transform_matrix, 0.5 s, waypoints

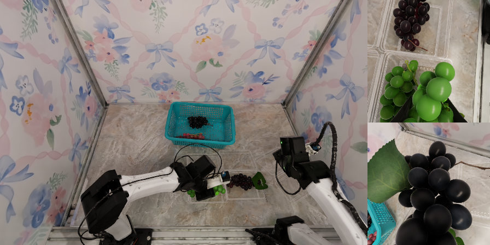R 262 -337 190, 61 -33 -72, -75 -52 -40, 26. L 161 -37 89, 5 -55 -84, -99 -15 4, 41. Camera -122 78 888, 63 0 -78, 0 -100 0
right matrix: 0.248 -0.753 0.609 0.262 -0.787 -0.523 -0.326 -0.337 0.565 -0.399 -0.723 0.190; gripper: 0.026
left matrix: 0.146 -0.988 0.053 0.161 -0.824 -0.151 -0.547 -0.037 0.548 0.036 -0.836 0.089; gripper: 0.041

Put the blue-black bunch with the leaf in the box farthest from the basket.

right matrix: 0.154 -0.824 0.545 0.216 -0.845 -0.395 -0.359 -0.407 0.512 -0.406 -0.757 0.086; gripper: 0.000
left matrix: 0.149 -0.983 0.106 0.171 -0.795 -0.183 -0.578 -0.047 0.587 0.002 -0.809 0.059; gripper: 0.080
